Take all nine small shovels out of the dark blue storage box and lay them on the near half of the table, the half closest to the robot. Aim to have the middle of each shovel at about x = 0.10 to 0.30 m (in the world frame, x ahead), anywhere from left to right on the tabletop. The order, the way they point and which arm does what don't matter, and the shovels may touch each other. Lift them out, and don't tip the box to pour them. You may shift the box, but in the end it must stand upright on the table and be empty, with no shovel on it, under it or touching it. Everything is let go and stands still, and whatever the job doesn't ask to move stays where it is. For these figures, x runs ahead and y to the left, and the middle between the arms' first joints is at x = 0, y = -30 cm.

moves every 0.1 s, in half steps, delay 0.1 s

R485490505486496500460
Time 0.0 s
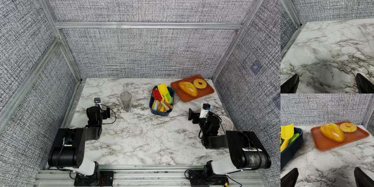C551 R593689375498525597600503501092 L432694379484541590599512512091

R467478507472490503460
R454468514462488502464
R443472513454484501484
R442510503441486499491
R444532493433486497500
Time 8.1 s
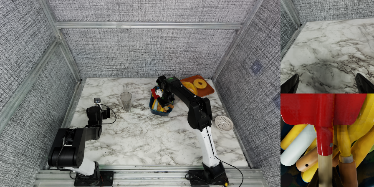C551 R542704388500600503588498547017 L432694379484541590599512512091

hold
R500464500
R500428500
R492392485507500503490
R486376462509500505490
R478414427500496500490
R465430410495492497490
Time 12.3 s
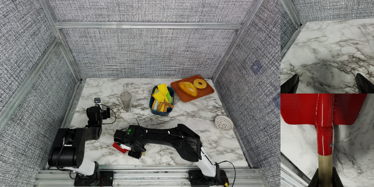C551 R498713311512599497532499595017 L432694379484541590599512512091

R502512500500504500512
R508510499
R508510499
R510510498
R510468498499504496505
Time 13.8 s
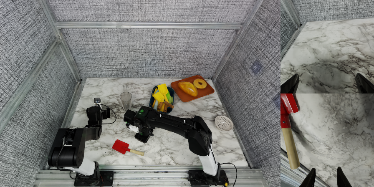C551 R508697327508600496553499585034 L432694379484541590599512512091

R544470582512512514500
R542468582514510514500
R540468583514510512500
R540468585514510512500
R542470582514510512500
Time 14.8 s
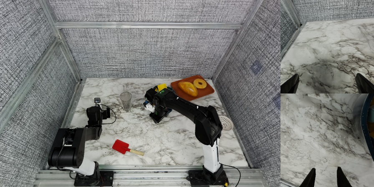C551 R528695357500600502571499571034 L432694379484541590599512512091

R537450581513510506500
R550446581509514503500
R555436586509516503500
R554432580509516503500
R551438565506514501500
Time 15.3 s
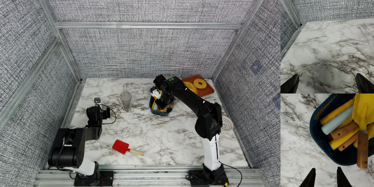C551 R535685376495599511579497561034 L432694379484541590599512512091

R533462529502506498500
R517482505
R511494492495498497500
R506494497
R502492502
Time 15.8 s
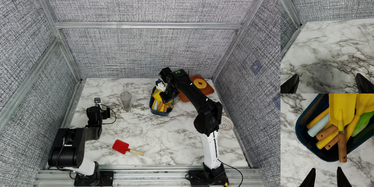C551 R541680382496599511583497556034 L432694379484541590599512512091

R501488504
R501490504
R501492504
R500496502
hold
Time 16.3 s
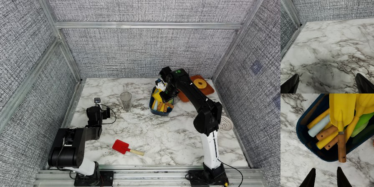C551 R541679382495599512582497557034 L432694379484541590599512512091

hold
hold
hold
hold
R513520518497498496500
R524540537495494495500
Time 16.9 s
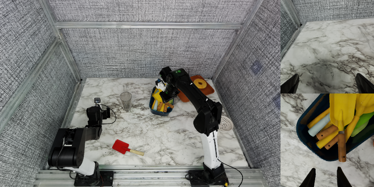C551 R541679382496599512582497557034 L432694379484541590599512512091

R527550542493494493500
R533568539489492492500
R527568532489492494500
R521562527489490494500
R513542518493492497500
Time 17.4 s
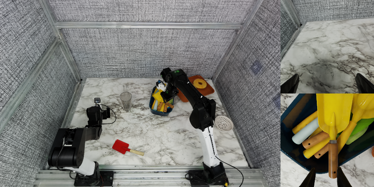C551 R545690390499600506580497560034 L432694379484541590599512512091

R510536511496494499500
R507532503
R506538501
R505536503
R503528506
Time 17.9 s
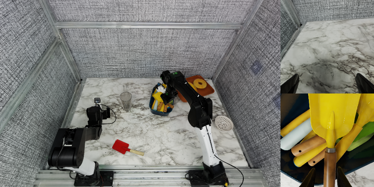C551 R546697391500600503577498563034 L432694379484541590599512512091

R503520508502500500500
R503514506
R504518501
R506524499
R506530499
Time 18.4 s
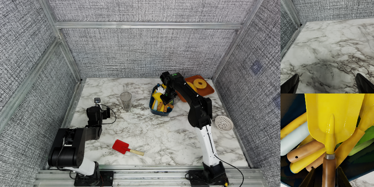C551 R546700392500600504577498563034 L432694379484541590599512512091

R506522499
R504514501
R506510499
R506508499
R506508497
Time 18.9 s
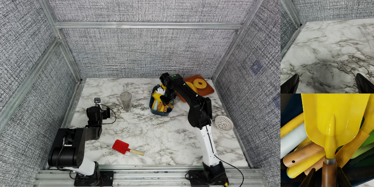C551 R546702392500600504577498563034 L432694379484541590599512512091

R506508497
R506508497
R506504499500502500466
R504500501500500500466
R502498500500500500479
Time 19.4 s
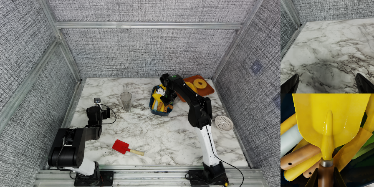C551 R546704392501600503578498563022 L432694379484541590599512512091

R500496500500500500479
R500498500500500500479
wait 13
R498462502504500501490
R498426502507500503490
R493386493513500506490
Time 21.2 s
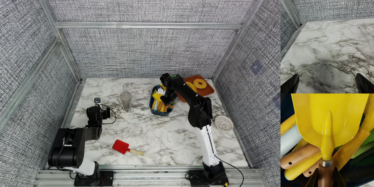C551 R546702393501600504578497563022 L432694379484541590599512512091

R487368480517502507490
R475404445507504505490
R462432427500504502490
R443462412494504501490
R456486430492504499490
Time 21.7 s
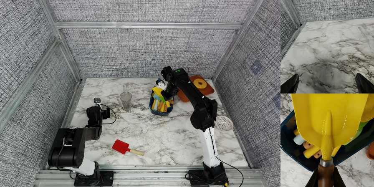C551 R543685389497599511578495563021 L432694379484541590599512512091

R461502433491506497490
R461504435491510497490
R454502426491510497490
R459490444498508498490
R454492441500508500490
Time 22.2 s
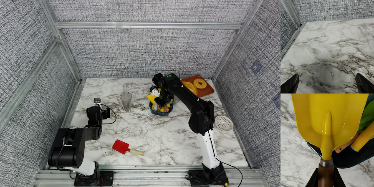C551 R534689376501600502577498563021 L432694379484541590599512512091

R454494441502510502490
R449498433505510503490
R457494450507508505490
R450494451507508505490
R446496454507510505490
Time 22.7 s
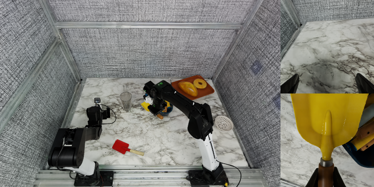C551 R524692364502600500577498563021 L432694379484541590599512512091

R440500445507510505490
R454498453505508503490
R452496451505508503490
R448496456507510503490
R441504447505512503490
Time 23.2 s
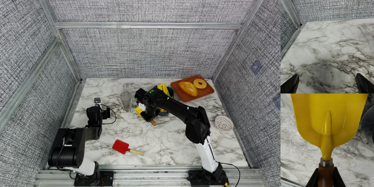C551 R514694355501600502578498562021 L432694379484541590599512512091

R453504457504510501490
R448510456502510502490
R447516458502510500490
R434524454502510500490
R446524464502508500490
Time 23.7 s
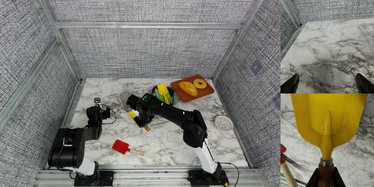C551 R503695346500600503580498561021 L432694379484541590599512512091

R443526461502508498490
R443526463502510498490
R432528458502510498490
R451526461501510496490
R464546463499508494490
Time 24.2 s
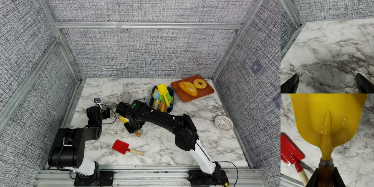C551 R490699339497600505580499560021 L432694379484541590599512512091

R475564472501510494490
R479568481501510496490
R486574488501508496490
R492574491501506496490
R497564494501504496490
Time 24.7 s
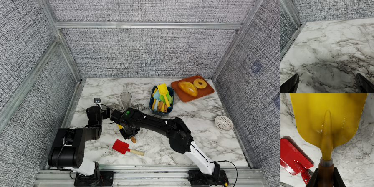C551 R485708334499600504582499558021 L432694379484541590599512512091

R499554496
R499538496502504498514
R501526496502504498514
R503522495502504498512
R505520493
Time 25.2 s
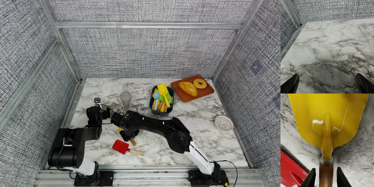C551 R484713335498600504582499557033 L432694379484541590599512512091

R507518493501504494500
R507514493501504494500
R507472493501504496500
R505430493
R516392510502508500500
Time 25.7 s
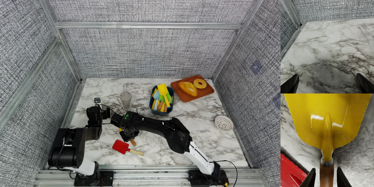C551 R484713334499600505583498556034 L432694379484541590599512512091

R525366526507514505500
R553400542504516501500
R572424557504516501500
R577438573507516505500
R577454577507514505500
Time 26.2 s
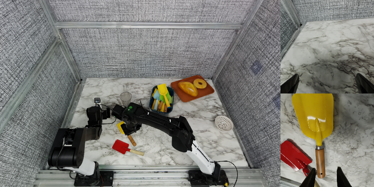C551 R489699340498600506587498550034 L432694379484541590599512512091

R567464574509510509500
R557468574512508510500
R535470551510502511500
R531466556512502510500
R538466561512504512500
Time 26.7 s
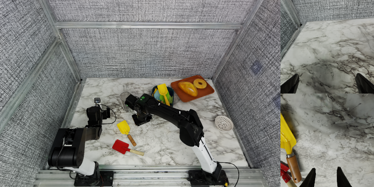C551 R503698353499600508591497541034 L432694379484541590599512512091

R552466569512506510500
R540464556510504511500
R540462560512504510500
R540466560512504510500
R549466565512504510500
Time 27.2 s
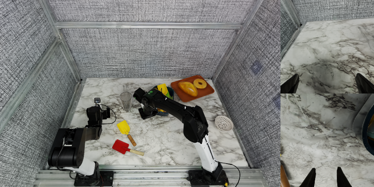C551 R511698363498599511593498535034 L432694379484541590599512512091

R537466551512502510500
R541464556512504510500
R542462558512504510500
R550462569512504510500
R555454574514506512500
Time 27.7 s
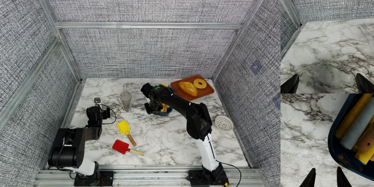C551 R520698373497599514595499531034 L432694379484541590599512512091

R556446580514508512500
R549440579514506512500
R550424585516506512500
R560424585512508510500
R562436573505508507500
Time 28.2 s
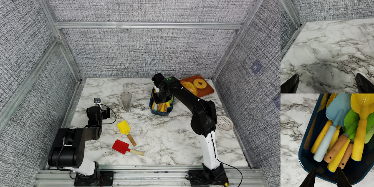C551 R533689390494597524598501522034 L432694379484541590599512512091

R558452557501506504500
R534478523
R514494500492496501500
R502504488492494501500
R494502491494494503500
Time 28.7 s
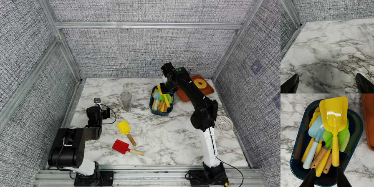C551 R543681400494596528599502515034 L432694379484541590599512512091

R493500497
R493500497
R494498501
R496498503
R498496502
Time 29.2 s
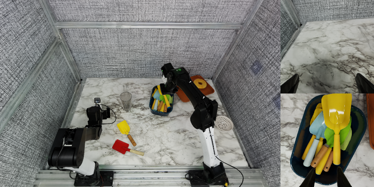C551 R542681399493596525598503518034 L432694379484541590599512512091

hold
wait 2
R511526502499502492500
R521556505495502485500
R527572504493502481500
R532590509492502475500
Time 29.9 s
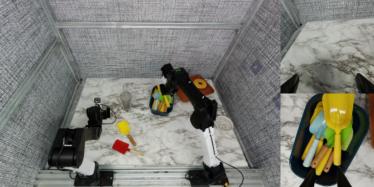C551 R542684399494597523598502518034 L432694379484541590599512512091

R531590513494502473500
R529586516494502475500
R526564512496502478500
R522550511499502484500
R518540511502502488500
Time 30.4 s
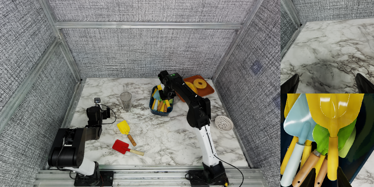C551 R546699400505598517598492518034 L432694379484541590599512512091

R516540510502502489500
R515542508500500490500
R515542506498500490500
R515536506500500490500
R513528504501502492500
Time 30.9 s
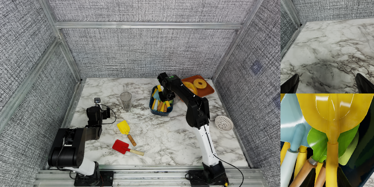C551 R546704401508598517598489519034 L432694379484541590599512512091

R513534504501502492500
R513538504499502494500
R513544504499502494500
R512540500497502494500
R510536498497502494500
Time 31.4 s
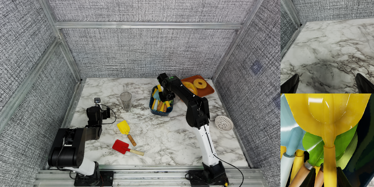C551 R547706402509598519597487519034 L432694379484541590599512512091

R508528497
R508520497
R508518497
R508518497
R506514497
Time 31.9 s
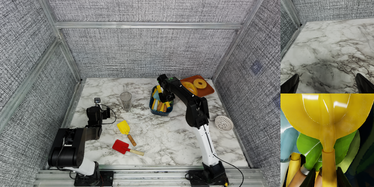C551 R548708402510598518597486518034 L432694379484541590599512512091

R506512497498500498466
R507510495496500499466
R505510493496500499479
R503510493496500499479
R503510493496500499479
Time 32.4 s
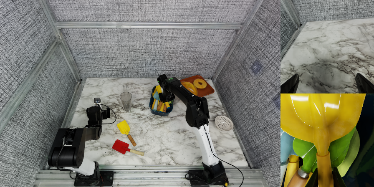C551 R548709403511598519597486518022 L432694379484541590599512512091

R503508493
R503508493
R503508493
R503508493
R503508495
R501508496
R501508496
R501508496
R501470496
R503432495
R503386495509510503490
R503344495522518509490
R502358500526516510490
R504364489522516509490
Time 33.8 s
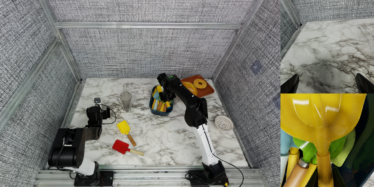C551 R549705400513598514598485516022 L432694379484541590599512512091

R508376474515516506490
R513392457507518503490
R516404447500518500490
R519418432500520502490
R524428421502522502490
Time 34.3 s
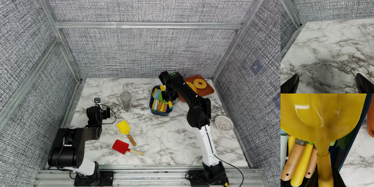C551 R552698393515599507598484507022 L432694379484541590599512512091

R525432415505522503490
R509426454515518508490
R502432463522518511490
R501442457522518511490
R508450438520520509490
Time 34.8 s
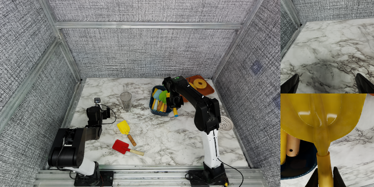C551 R559697375519598495598481497022 L432694379484541590599512512091

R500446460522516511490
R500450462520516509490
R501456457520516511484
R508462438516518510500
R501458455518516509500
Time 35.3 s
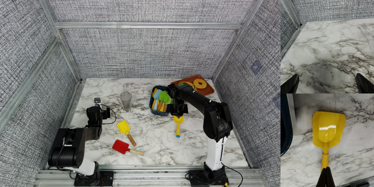C551 R564698361519598491597480488000 L432694379484541590599512512091

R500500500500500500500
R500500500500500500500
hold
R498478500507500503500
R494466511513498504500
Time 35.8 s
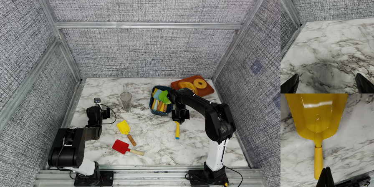C551 R566702354521596484596477486000 L432694379484541590599512512091

R492464511513498506500
R492464511513498504500
R492464511513498504534
R494466511513500504534
R496468513513500504522
R496478511509500503500
R497488507
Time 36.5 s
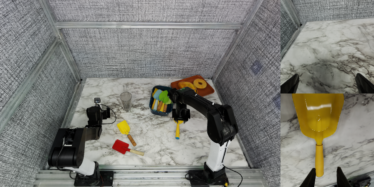C551 R565699355519597488597479485033 L432694379484541590599512512091

R500500502
R494508487506502509500
R488514476515506520500
R483530472521508529500
R477538485528510536500
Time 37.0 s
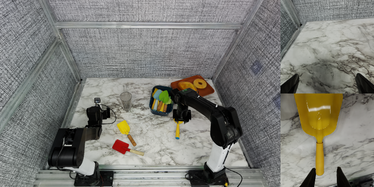C551 R566698352515598492597484483033 L432694379484541590599512512091

R475548506523508531500
R475548518518506523500
R478542526513504516500
R485536521510504513500
R490534514508502509500
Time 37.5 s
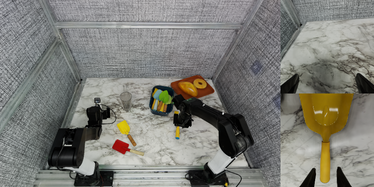C551 R563704350503600502598498480033 L432694379484541590599512512091

R493532507503502508500
R495530507503502506500
R495532505
R497534505
R498530502
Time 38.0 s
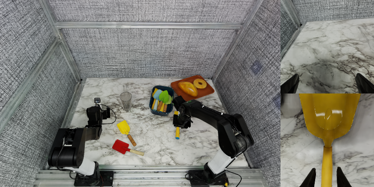C551 R563707351501600505598500480033 L432694379484541590599512512091

R498526502
R498524500
R500524498
R500524498
R499522496
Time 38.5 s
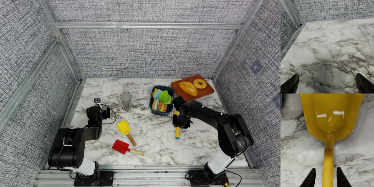C551 R562709351500600506598501480033 L432694379484541590599512512091

R500514498496502501466
R500506500498502502467
R500502502500502500487
hold
hold
